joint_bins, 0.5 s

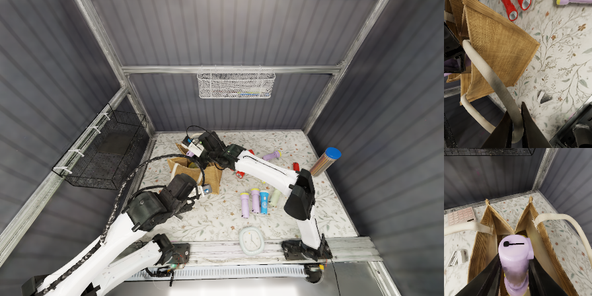R joints 52 123 116 -30 -5 -12, 356 187 235, 41 69 -60, 89 -44 11, 35. L joints -45 51 57 -66 -20 36, 188 201 216, 57 -8 -82, -80 -28 -53, 10. Camera -51 61 796, 63 -1 -78, -2 -100 0

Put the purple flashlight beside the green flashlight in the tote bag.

130 129 130 127 129 129 0 128 128 128 128 128 128 0
